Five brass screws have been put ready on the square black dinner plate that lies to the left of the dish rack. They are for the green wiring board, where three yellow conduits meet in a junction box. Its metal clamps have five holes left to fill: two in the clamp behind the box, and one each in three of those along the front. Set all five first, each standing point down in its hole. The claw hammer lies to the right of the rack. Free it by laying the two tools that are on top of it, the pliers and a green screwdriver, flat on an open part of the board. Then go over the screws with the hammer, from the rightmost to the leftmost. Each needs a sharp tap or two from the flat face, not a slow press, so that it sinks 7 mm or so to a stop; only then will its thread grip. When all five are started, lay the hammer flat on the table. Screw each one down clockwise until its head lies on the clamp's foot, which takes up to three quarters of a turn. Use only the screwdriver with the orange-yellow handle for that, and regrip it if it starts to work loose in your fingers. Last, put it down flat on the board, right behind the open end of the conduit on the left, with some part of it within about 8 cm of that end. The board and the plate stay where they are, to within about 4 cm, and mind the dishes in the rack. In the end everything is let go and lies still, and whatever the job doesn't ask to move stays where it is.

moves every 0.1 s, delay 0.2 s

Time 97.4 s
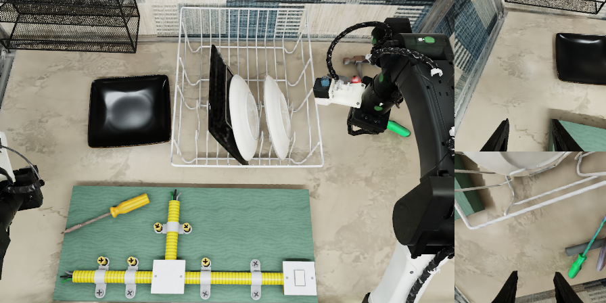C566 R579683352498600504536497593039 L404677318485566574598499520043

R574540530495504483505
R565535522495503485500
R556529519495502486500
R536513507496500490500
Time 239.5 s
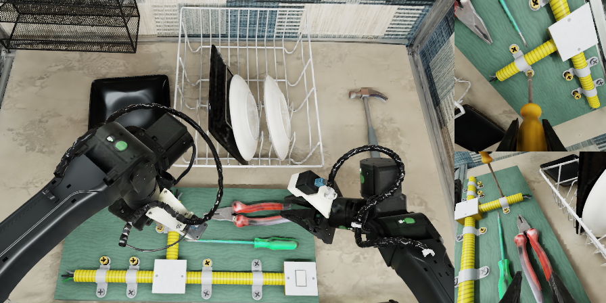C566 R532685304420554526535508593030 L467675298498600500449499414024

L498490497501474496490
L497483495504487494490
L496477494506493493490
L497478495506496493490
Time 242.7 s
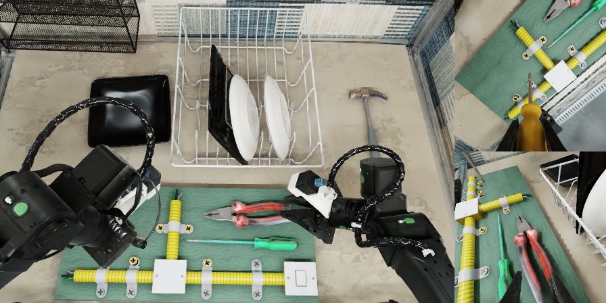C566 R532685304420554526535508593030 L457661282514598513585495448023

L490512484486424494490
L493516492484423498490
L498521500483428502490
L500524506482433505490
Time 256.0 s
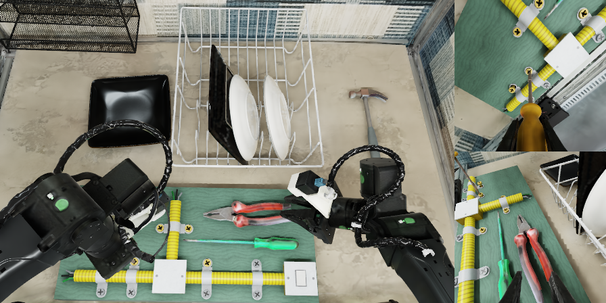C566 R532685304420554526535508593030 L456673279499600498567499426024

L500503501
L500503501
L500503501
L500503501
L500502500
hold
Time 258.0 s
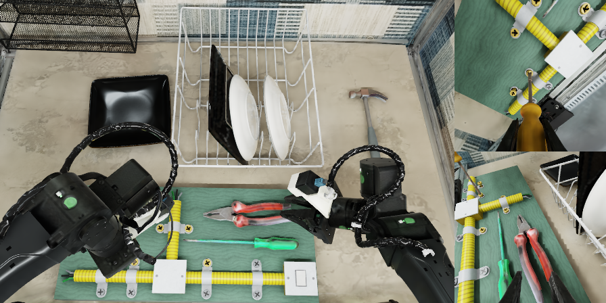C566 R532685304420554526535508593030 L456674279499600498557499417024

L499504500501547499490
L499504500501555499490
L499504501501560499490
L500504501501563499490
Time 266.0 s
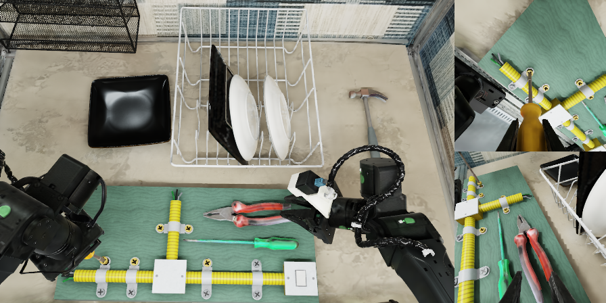C566 R532685304420554526535508593030 L442673279501600500569499572024

L501501501500530500490
L501502501500537500490
L500502501500553500490
L500503501500567501490
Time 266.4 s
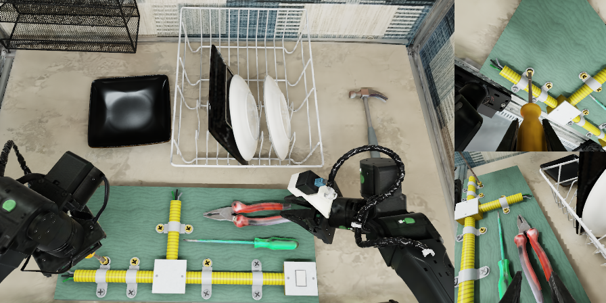C566 R532685304420554526535508593030 L441673279501600499583500555024

L500503501500577501490
L500503501500582500490
L499503501500584500490
L500504501500586500490
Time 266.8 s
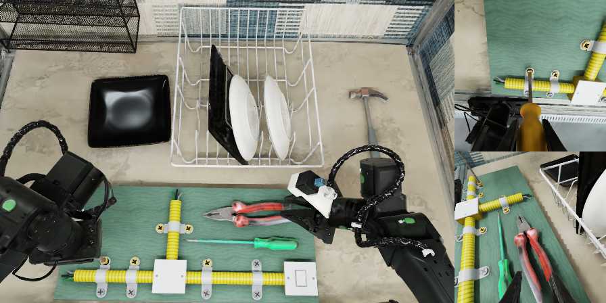C566 R532685304420554526535508593030 L441673279500600499600500491024

L499504502500587500490
L499504502500587500490
L499505502500587500490
L500505502500587500490
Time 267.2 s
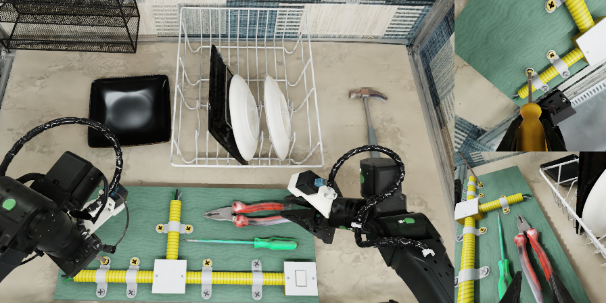C566 R532685304420554526535508593030 L440673279499600499562500421023

L500505502500588500490
L500505502500588500490
L501505502500588500490
L501505502500588500490
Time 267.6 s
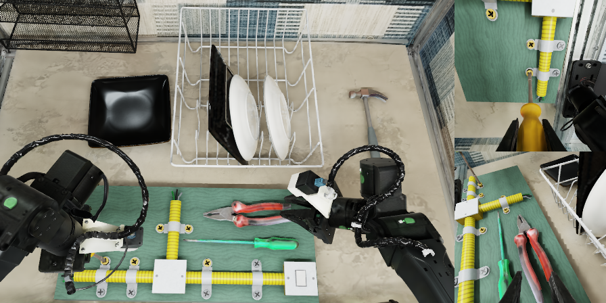C566 R532685304420554526535508593030 L440674280499600500473500404023

L500502501499551500490
L500500500499514500490
L498491497504497497490
L497483494509494494490
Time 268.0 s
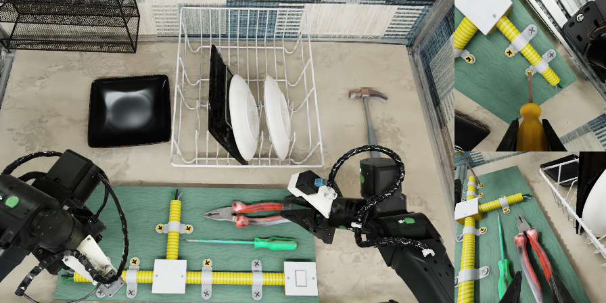C566 R532685304420554526535508593030 L440674281500600500431500427023

L495477491513496492490
L495474491516497491490
L498484495508478492490
L502494500500460493490
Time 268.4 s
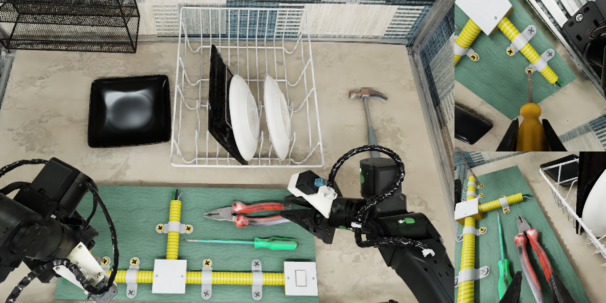C566 R532685304420554526535508593030 L438669276505599511434512425023

L505498503497444492490
L506498506497435491490
L506497506499431489490
L505496505499429489490
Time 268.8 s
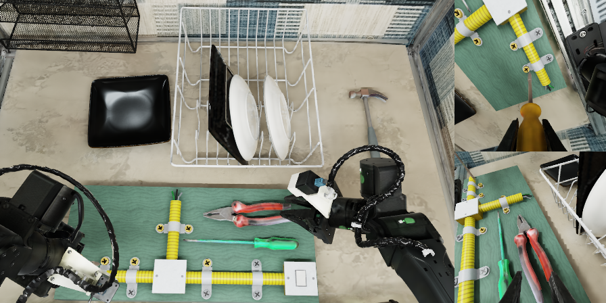C566 R532685304420554526535508593030 L437669275504600509477510403023

L506496505499429489490
L506497505499428489490
L507499507498428490490
L508501508497428492490
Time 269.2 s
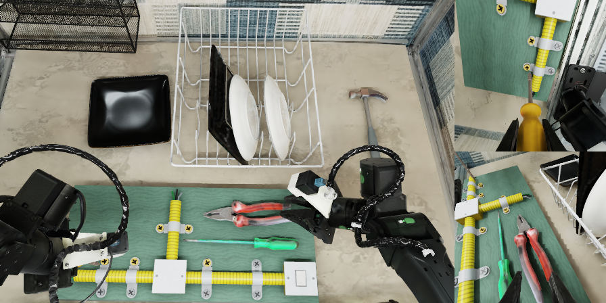C566 R532685304420554526535508593030 L437669274503600508535506406023

L508501508498447494490
L507500507500467495490
L506499508502482496490
L506498507503490496490
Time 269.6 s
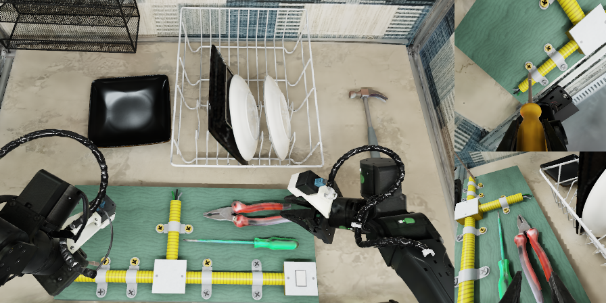C566 R532685304420554526535508593030 L438670274503600506578502438023

L506497507504494496490
L506497507504496497490
L505497507504498497490
L504497506504499498490
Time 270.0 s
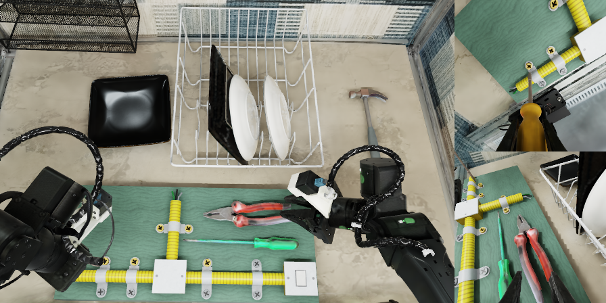C566 R532685304420554526535508593030 L439670275503600505583501445023

L503498504503500498490
L502498503
L501499501
hold
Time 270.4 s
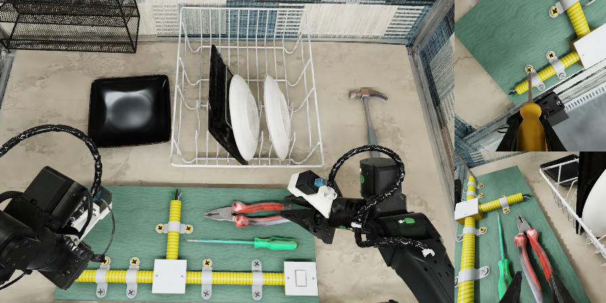C566 R532685304420554526535508593030 L439670276504600508584501446023

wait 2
L500502501498501501490
L501506503495501503490
L502508504493501504490
L502510504492501504490
L502509504493501504490
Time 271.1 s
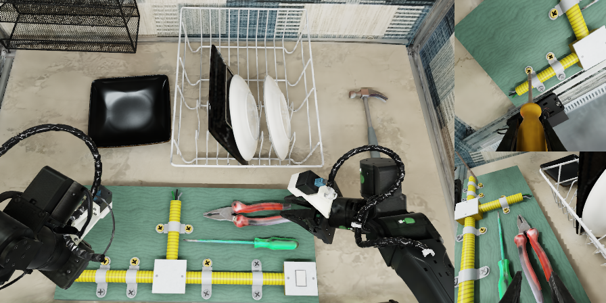C566 R532685304420554526535508593030 L440671276503600505584500446023

L502508504494501503490
L500504502496501502490
L500503500497501502490
L500502499
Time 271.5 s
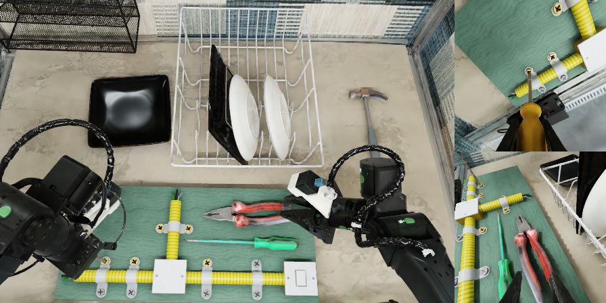C566 R532685304420554526535508593030 L441673278500600500584500445023

hold
L499501498
L499501498
L499500498
L499500498
L499500498
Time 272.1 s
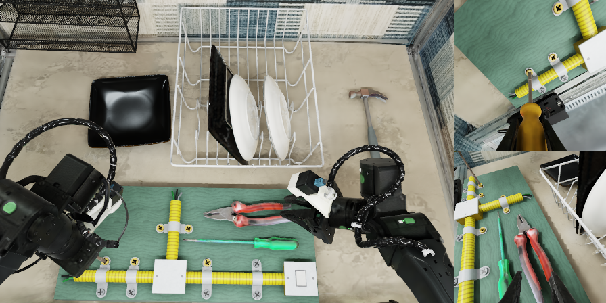C566 R532685304420554526535508593030 L441674279499600499584500445023

L499499498
L499499498
L499499498
L499499497
L499499498
L499502499499503500490
L500505500500506499490
L500505500500513500490
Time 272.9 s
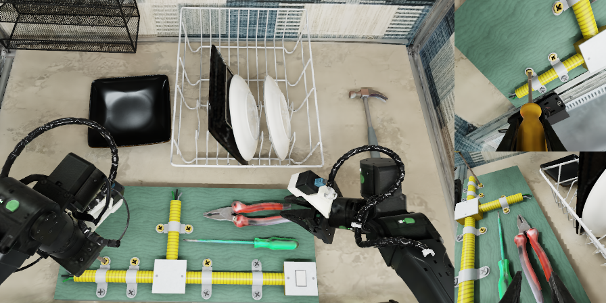C566 R532685304420554526535508593030 L441674279499600499583500444023

L499505500500518500490
L499505500500528499490
L499506500500535499490
L499506500500550499490
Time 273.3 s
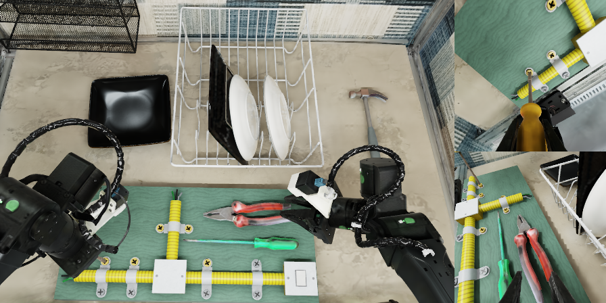C566 R532685304420554526535508593030 L441674279499600499573500432023

L499507500500563499490
L499507501500572499490
L499508501499577499490
L500507501499579499490
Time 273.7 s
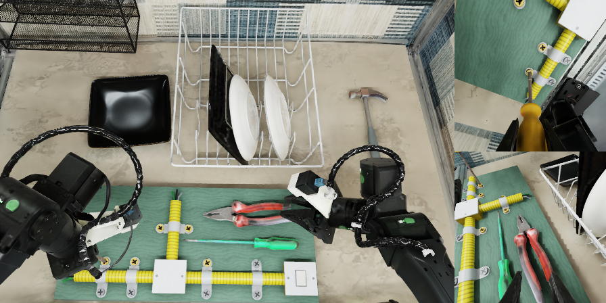C566 R532685304420554526535508593030 L440674279498600500519500402023

L500507502499581499490
L500507501499559499490
L500506500499537499490
L500505498499497499490
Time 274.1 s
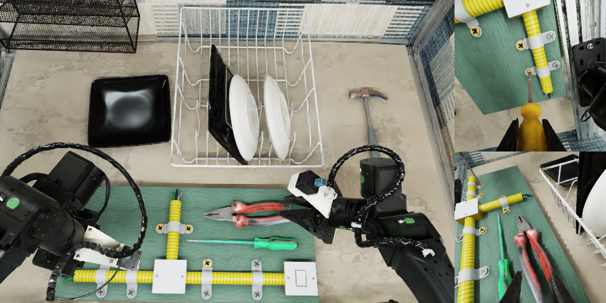C566 R532685304420554526535508593030 L440674280499600500455500411023

L500504497499466499490
L499498496501466497490
L498492495504474496490
L497486493509485493490
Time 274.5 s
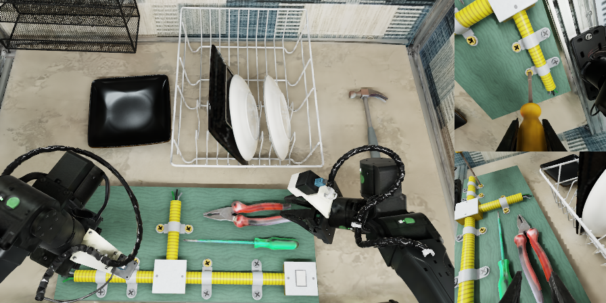C566 R532685304420554526535508593030 L440674280499600501470500405023

L496481491513491491490
L498486495510494493490
L500493500506495495490
L503499505503496497490
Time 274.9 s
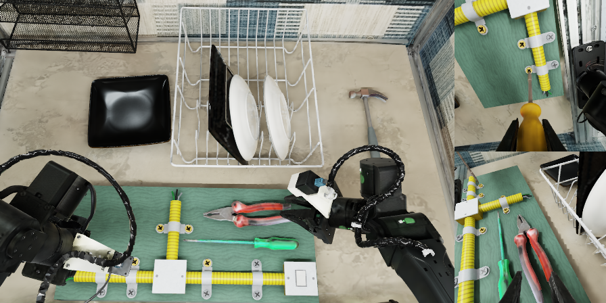C566 R532685304420554526535508593030 L438669276504599510477511403023

L505500508503497497490
L505500509503497497490
L505500509503497497490
L504500508503497497490
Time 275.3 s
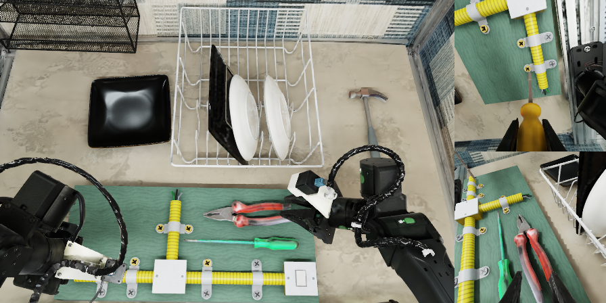C566 R532685304420554526535508593030 L438669275505599510478511403023

L504500506503498498490
L502500504
L501501502
hold
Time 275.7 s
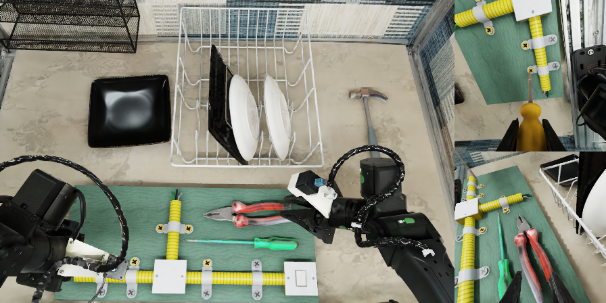C566 R532685304420554526535508593030 L439669277507599513480514403023

hold
L499501499
L499501499
L499501499
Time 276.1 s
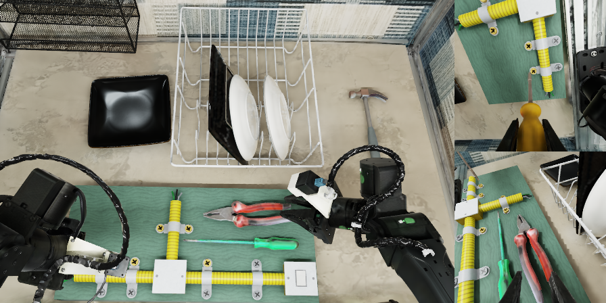C566 R532685304420554526535508593030 L439669277507599513483514402023

L499501499
L499501499
L499501499
L499501499
L501498504500495496490
L503494509501489491490
L505490515502484486490
L508487519503481482490
L511486521504480480490
L512484522504480478490
L512487522504480477490
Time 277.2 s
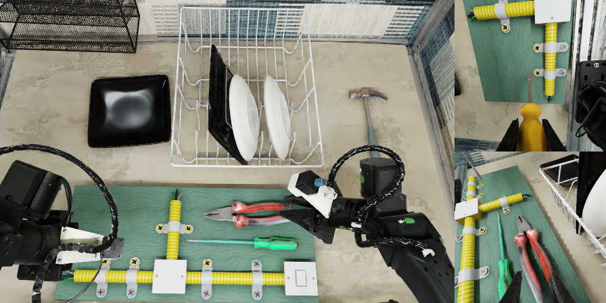C566 R532685304420554526535508593030 L438668281517597515506515401023

L512490522504479477490
L512496521504480477490
L512503519503480477490
L512506520505480476490
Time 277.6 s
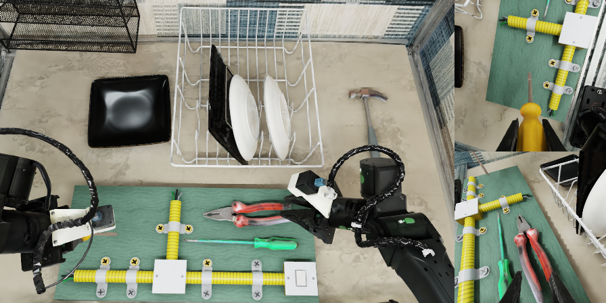C566 R532685304420554526535508593030 L439667286529594521529512405023

L512507523507480476490
L512508526509480475490
L511507529511480475490
L510506531513481475490
